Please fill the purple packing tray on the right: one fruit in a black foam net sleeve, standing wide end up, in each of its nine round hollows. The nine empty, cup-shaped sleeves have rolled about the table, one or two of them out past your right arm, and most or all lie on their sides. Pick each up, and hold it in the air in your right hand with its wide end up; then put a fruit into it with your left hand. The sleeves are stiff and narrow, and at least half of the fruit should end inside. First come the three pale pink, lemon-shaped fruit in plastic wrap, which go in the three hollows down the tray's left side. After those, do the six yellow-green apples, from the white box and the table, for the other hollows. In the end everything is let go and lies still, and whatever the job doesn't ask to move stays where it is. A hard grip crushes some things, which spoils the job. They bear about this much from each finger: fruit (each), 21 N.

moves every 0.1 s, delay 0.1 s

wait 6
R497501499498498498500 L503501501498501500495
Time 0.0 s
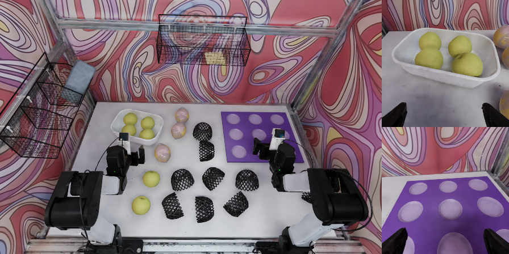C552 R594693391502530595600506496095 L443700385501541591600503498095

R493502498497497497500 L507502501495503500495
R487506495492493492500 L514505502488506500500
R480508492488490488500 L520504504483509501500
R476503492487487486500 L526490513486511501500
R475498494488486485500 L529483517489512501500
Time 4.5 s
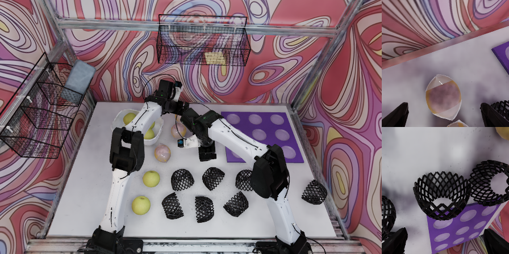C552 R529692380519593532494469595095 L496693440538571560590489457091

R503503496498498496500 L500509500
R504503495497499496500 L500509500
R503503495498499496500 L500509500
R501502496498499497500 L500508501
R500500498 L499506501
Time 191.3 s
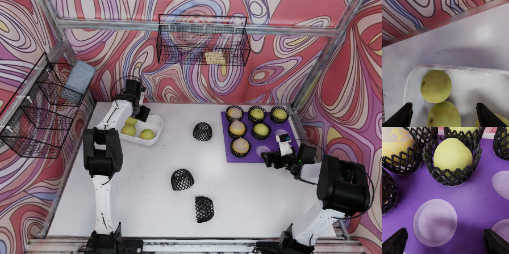C552 R603711386469557576594507533095 L442693428484583553594530481080

R462488463497482484500 L486504503500494505500
R468490463496484483500 L487504502500494505500
R471491464496485482500 L488504503500495504500
R472492463496485482500 L490501503501495504500
R473493462496486481500 L491498503502496504500
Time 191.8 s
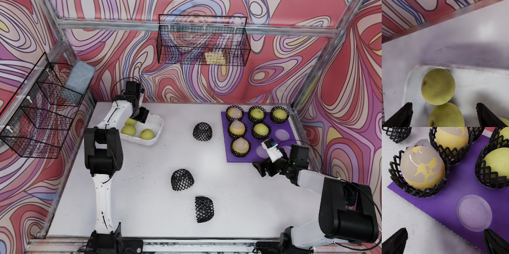C552 R588705373463565567584492554095 L440696428481584551594531483080

R475494462496486481500 L492495503502496504500
R476494462496487481500 L492495503502496503500
R477494463496487481500 L493495502502496503500
R478494462496487480500 L493495502502496503500
R479494463496488480500 L494496502501497503500
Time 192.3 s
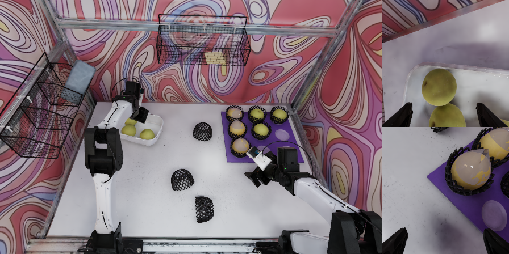C552 R575701361465574558569478569095 L439696429480583551593532484080

R481492464496488480500 L495496502501498502500
R482489467497489480500 L497498501
R483484471499489480500
R482481472501489481500 L500502499
R483480472501490482500 L500502499
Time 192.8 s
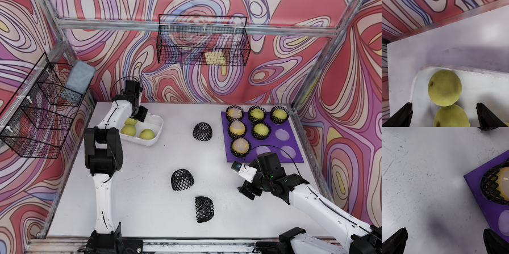C552 R563700347472583548546468583095 L438694430477582552593534487080

R483481472500491482500 L501502499
R484480473500492482500 L501502499
R484483472498494480500 L501502499
R486486471496496479500 L501502499
R487488470495498477500 L501502499
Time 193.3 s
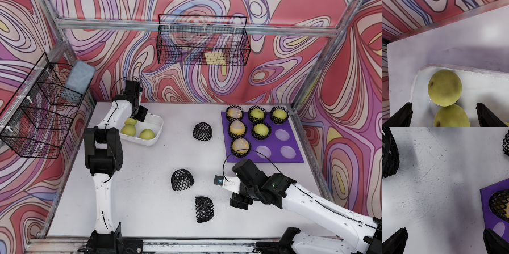C552 R550695335481589541522463590095 L438694430477582552593534487080

R489488470496500476500 L501502499
R489486470497500475500 L501502499
R490485471497500475500 L501502499
R487484476499500479500
R484484480500500483500
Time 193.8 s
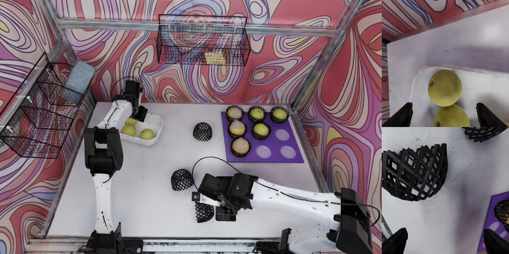C552 R538693323504594534504466594095 L438695430477582552593534487080

R488485485501500487500
R490487486500500487500
R494488487500500487500
R495489487500499487500
R499490488500499488500
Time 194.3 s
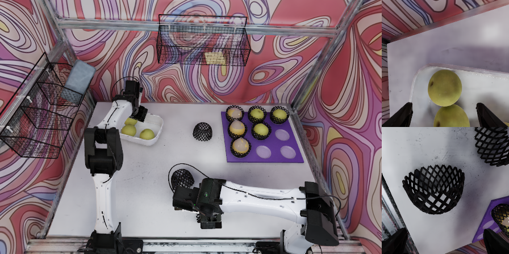C552 R527691317515594532498468595095 L438695430477582552593534487080

R502492490500499489500
R504493492500499490500
R505494494500499491500
R504495494500498491500
R505493495500498492500
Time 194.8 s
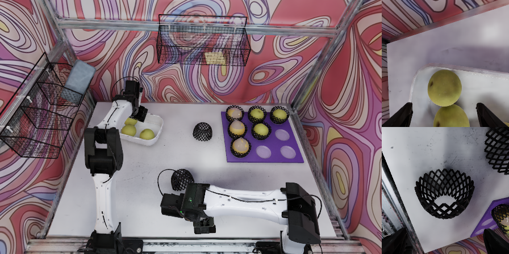C552 R524692314523592531494470595095 L438695430477582552593534487080

R506495497500499494500
R508496499500499495500
R508496500500500495500
R508496500501499495500
R508495500501499495500
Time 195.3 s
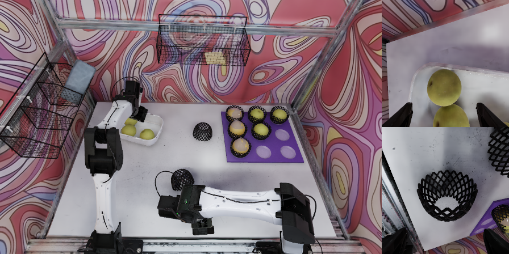C552 R523694313525592531493470595095 L438695429477582552593534487080

R508494499501499496500
R508493500501499496500
R508493500501499496500
R507493500501499496500
R505494500
R503495500
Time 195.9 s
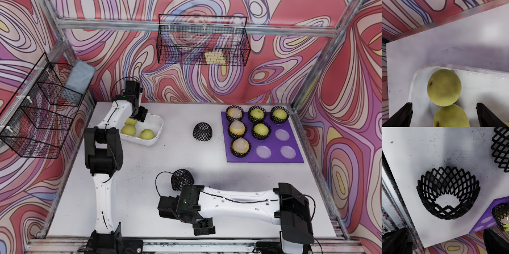C552 R524694313528591530492471595095 L438695429477582552593534487080

R501497500
hold
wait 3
R498504502 L501502501500498500500
R497508504 L502504501500495500500
R494520509500501503500 L499512504500491500500
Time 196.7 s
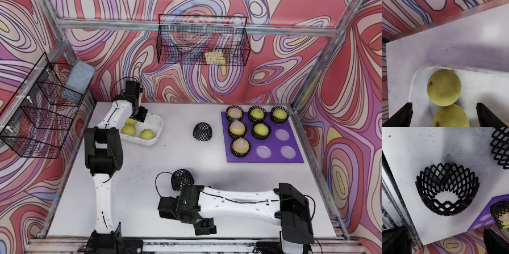C552 R525693313529590531491470595095 L438695429477583551593534487080

R491532514500501505500 L494516506501487501500
R494540515500500503500 L489519511503489501500
R497543515500500500500 L485518515505491501500
R498539513499499499500 L484515516506494501500
R499536511499499498500 L484516514505496501500
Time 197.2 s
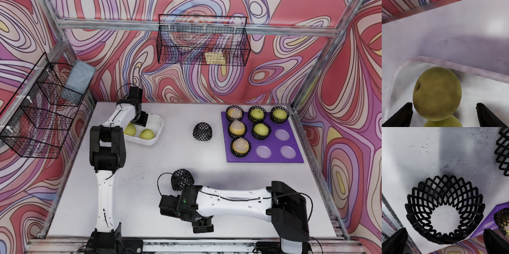C552 R524702316527591531493469595095 L436707430472584546594534495080

R499528509 L485516511504497501500
R499523507 L488517507
R500516505 L493513504
R502512503 L497506504
R504510503 L499501504
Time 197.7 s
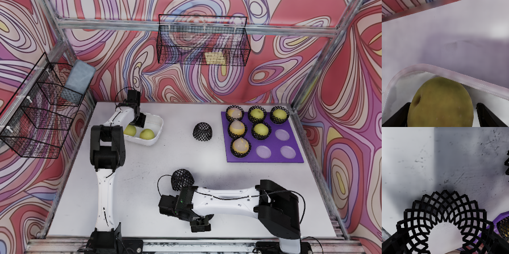C552 R523709319527591531493469595095 L432712432469583547594535499080

R505510502 L499500504
R505510502 L499500504
R505509502 L499500504
R504508502499500498486 L499500503501500500495
R503505501500500499486 L499500502501500500495
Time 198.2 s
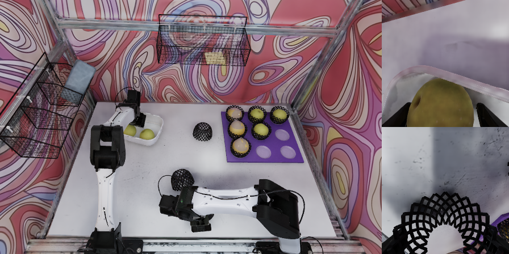C552 R523710319528591531492470595092 L432712433469582548594535500079

R501502500500500500492 L499500502500500499494
R501502500500500500493 L501500501500500499494
R501502500500500500493 L501500501500500500495
R501502500 L502500500
R501502500 L502500500
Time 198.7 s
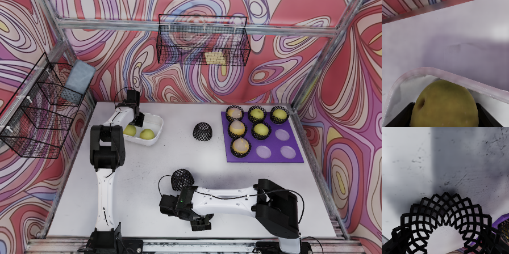C552 R523710319528591531492470595089 L431712433469582548594535501072

R501502500
R501498498 L501497500
R501494496 L501494500
R503487498499500502490 L500485497498500500500
R505479501499500505490 L500476494497500500500
R504474508499500512490 L500462494
R500470515499500519490 L500448496499500500500
R494472515500499520490 L499447499
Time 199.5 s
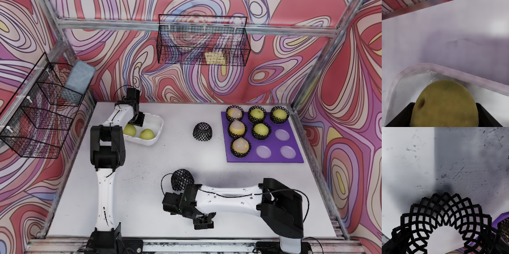C552 R526708321526592531493470595089 L432709431471585544594534498072

R490476518499498523490 L503444500504502500500
R490481520498497524490 L508446499505504499500
R490483517498497522490 L509450498505504499500
R492479522498497526490 L518444496508509496500
R492477524498496529490 L528440494511514494500
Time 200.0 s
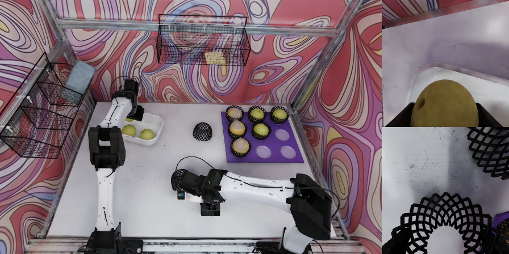C552 R529703330507595529502471596089 L434700431475587543595530495072

R495475526497495532490 L537440488512520491500
R494472530498495534490 L543438487515522489500
R490471529498493535490 L544439489517523488500
R488471528499492535490 L544443489517524488500
R487469528500491535490 L544446488516524488500
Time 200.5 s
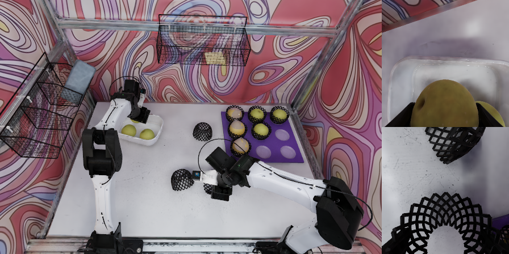C552 R535700342478595525513478597089 L447693424496588547595517475072

R487467528501492536490 L544448487515524488500
R487465529502492536490 L545448486515524487500
R488463529502492537490 L546448485516525487500
R489461530503492536490 L546447484517525486500
R490463530503491536490 L546447483517525486500
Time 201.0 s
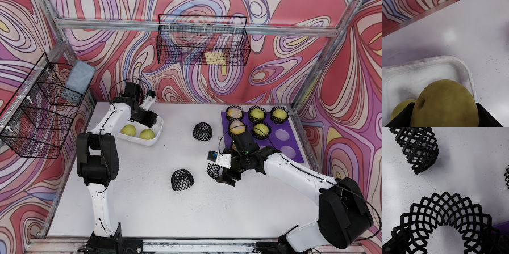C552 R539695355448582522521487597089 L462689416523585548588503452072

R492468530503492534490 L546447483517525486500
R494469532503493532490 L547447482517525486500
R493467530504494529490 L547448480516525485500
R492464527506494527490 L547449479516526485500
R491463524506494524490 L546449477516526484500
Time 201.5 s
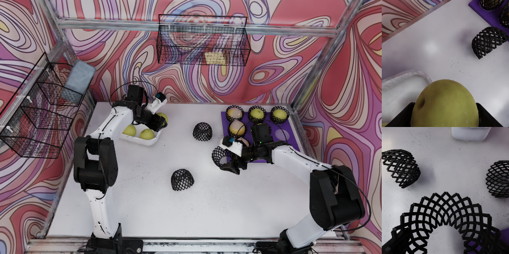C552 R543693367426564521526498597089 L477683409549576543572493431072

R492465521506495521490 L546449476516526484500
R493468518505496518490 L546449474516526484500
R493470514504496516490 L546448474516526483500
R492471512504496515490 L546449472516526483500
R493471513504496514490 L545449471515526482500
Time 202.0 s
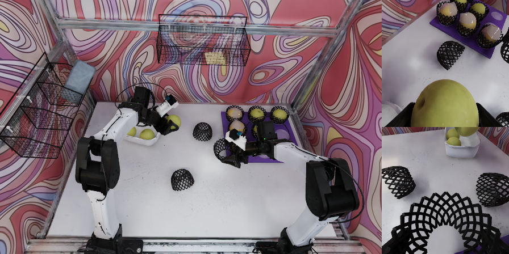C552 R544690373416551521525502597089 L493679402570565530549487414072

R493472513504496513490 L544451470515526482500
R494472513504497513490 L543452470514526482500
R495473512504497513490 L543454472514525483500
R495474511504497513490 L542456474513524483500
R495476508504496511490 L540460476512523484500
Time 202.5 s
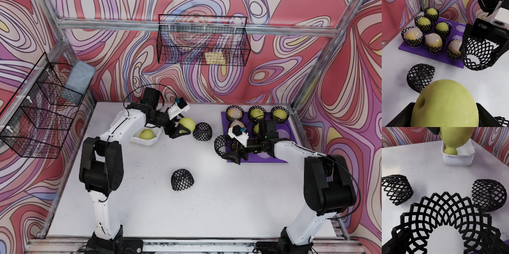C552 R545688377412543522526504597089 L508671393585550514523488403072

R494477506504496509490 L534465478510521485500
R493477504504496507490 L528469480508519486500
R494478504504496506490 L518471484507514489500
R494479504504497506490 L515471485507512490500
R494479503504497506490 L513471485507511490500
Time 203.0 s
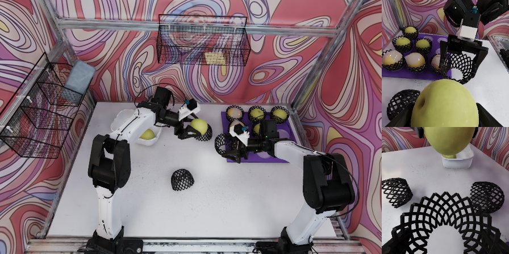C552 R545687378411540522525504597089 L519668388591541499502491400072

R495482502503497505490 L514471485506511490500
R496487501502498504490 L514473485506510490500
R498491500502498502490 L512474486505510491500
R499496499 L509474488505508492500
L509474489505508492500
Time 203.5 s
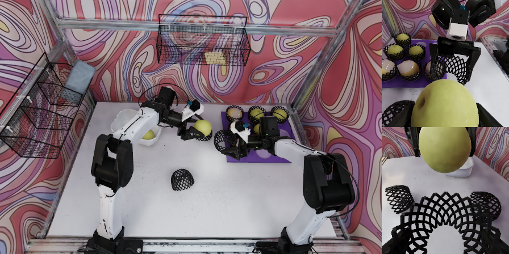C552 R543683379408534520523503597089 L523666385593537492495493400072

L509474487505508491500
L509474487505508492500
L507475489505507492500
L505476491505506493500
L503476491504505493500
